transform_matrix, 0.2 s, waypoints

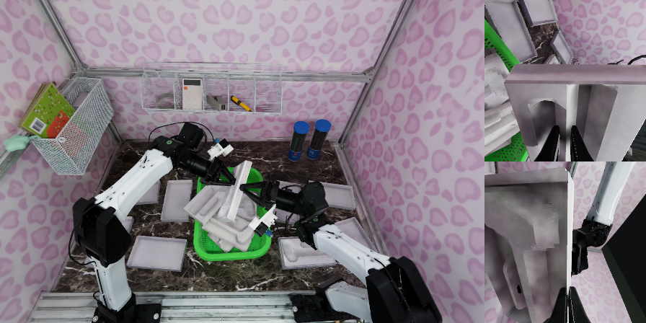R 262 -61 314, 30 95 13, -29 -4 95, 1. L 309 -29 279, -21 -86 -47, -38 -37 85, 12. Camera -109 -32 876, 64 -4 -77, -5 -100 1
right matrix: -0.908 -0.294 0.297 0.262 0.322 -0.040 0.946 -0.061 -0.267 0.955 0.131 0.314; gripper: 0.001
left matrix: 0.901 -0.378 -0.215 0.309 -0.359 -0.368 -0.858 -0.029 0.245 0.850 -0.467 0.279; gripper: 0.012

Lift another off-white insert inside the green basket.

right matrix: -0.907 -0.302 0.293 0.260 0.320 -0.042 0.947 -0.061 -0.273 0.953 0.134 0.315; gripper: 0.000
left matrix: 0.898 -0.384 -0.213 0.308 -0.359 -0.363 -0.860 -0.028 0.254 0.849 -0.464 0.282; gripper: 0.000
